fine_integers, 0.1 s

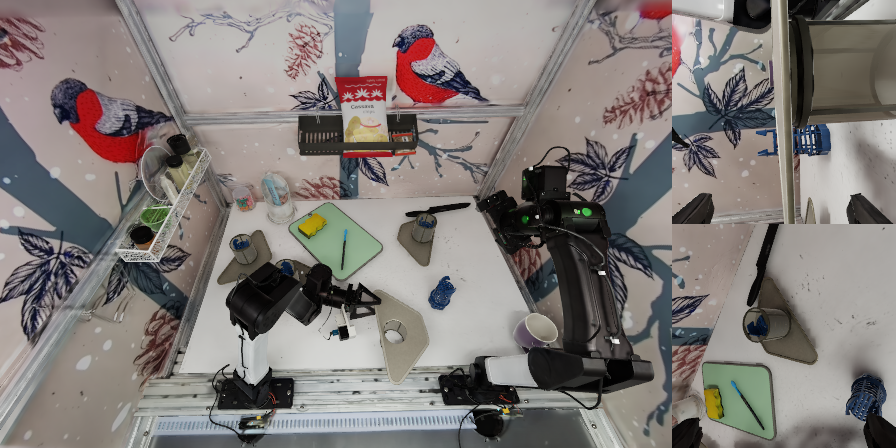R 317 -321 338, 61 2 -79, -69 -48 -54, 88. L 203 -32 104, -21 -97 -11, 4 10 -99, 75. Camera -131 70 880, 65 1 -76, -1 -100 -2
31665,-32149,33756,-23122,13635,-7818,8774,20308,-3179,10403,-2600,-22348,20108,7544

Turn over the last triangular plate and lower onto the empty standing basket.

31665,-32148,33754,-23125,13641,-7810,8876,19120,-5662,9916,-2961,-22077,19520,7556
